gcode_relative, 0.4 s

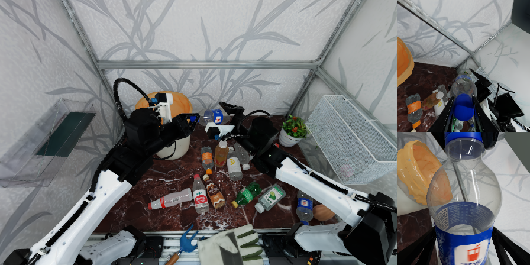R 380 -14 384, 79 62 5, 19 -31 93, 88. L 321 73 425, 72 -68 -12, -41 -55 73, 29. Camera -49 59 795, 64 0 -77, -1 -100 0

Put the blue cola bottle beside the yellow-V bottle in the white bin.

T1 G91 G1 X-33.8 Y-26.8 Z-2.8 A0.0 B0.0 C0.0 S88.3
T2 G91 G1 X-0.2 Y-0.4 Z-1.1 A0.1 B0.1 C-0.1 S0.0
